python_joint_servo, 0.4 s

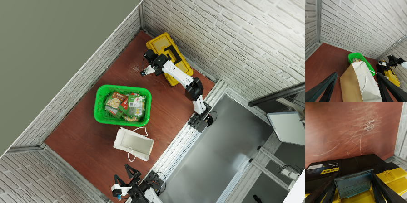R joints -3 117 110 -69 7 -74, 449 -353 146, 23 -14 -96, 90 -33 27, 70. L joints -5 29 66 -48 9 -27, 185 258 393, 95 -23 -21, -11 -87 47, 88. Camera 171 26 1443, 11 -14 -98, -78 -62 0
right.servo_j([-0.061, 2.038, 1.918, -1.200, 0.121, -1.296])
right.gripper.move(0.070)
left.servo_j([-0.086, 0.508, 1.145, -0.840, 0.150, -0.480])
left.gripper.move(0.088)

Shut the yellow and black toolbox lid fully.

right.servo_j([-0.076, 2.014, 1.909, -1.256, 0.122, -1.284])
right.gripper.move(0.088)
